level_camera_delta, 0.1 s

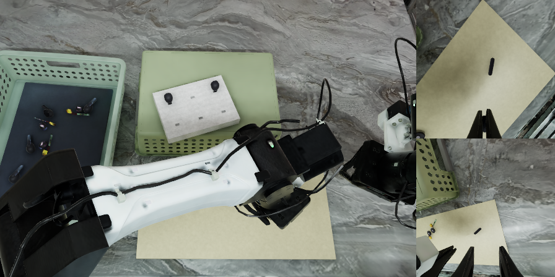R 278 590 227, -23 92 31, 91 32 -26, 30. L 158 648 193, 29 95 8, 64 -14 -76, 5. Camera 712, 5 90 44, 100 -6 0

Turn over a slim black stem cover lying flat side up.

R526504494479522491501 L490523490492491523496
